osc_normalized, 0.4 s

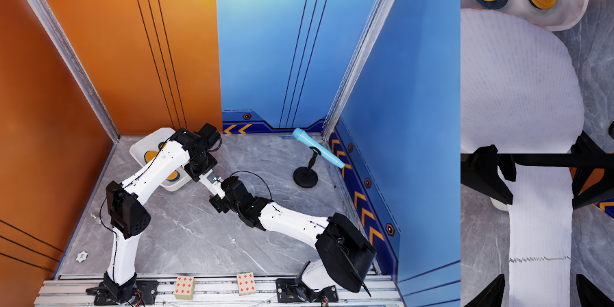R 311 -12 152, 69 46 -56, 67 -71 24, 75. L 372 51 184, 25 -2 -97, 67 -72 19, 62. Camera -129 -56 878, 65 0 -76, -1 -100 -1

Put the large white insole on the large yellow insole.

[-0.140, -0.103, 0.073, 0.022, 0.031, -0.003, -0.65, 0.018, 0.014, 0.000, 0.000, 0.000, 0.000, 0.08]
